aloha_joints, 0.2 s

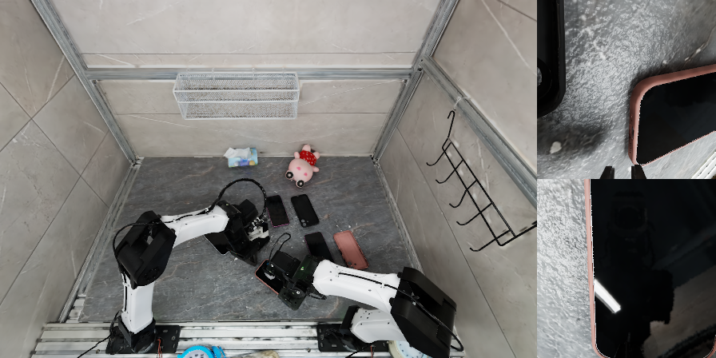R joints 57 74 36 -45 1 4, 117 -134 27, 8 10 -99, 79 -61 0, 0. L joints -43 115 79 -52 29 -6, 221 -6 34, -32 -36 -88, -52 -70 48, 13. Camera -117 -57 888, 64 -1 -77, -1 -100 0
[-0.747, 2.013, 1.380, -0.914, 0.503, -0.097, 0.14, 0.995, 1.291, 0.621, -0.780, 0.017, 0.073, 0.00]

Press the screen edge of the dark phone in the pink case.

[-0.747, 2.013, 1.380, -0.914, 0.503, -0.097, 0.13, 0.998, 1.298, 0.603, -0.754, 0.019, 0.075, 0.00]
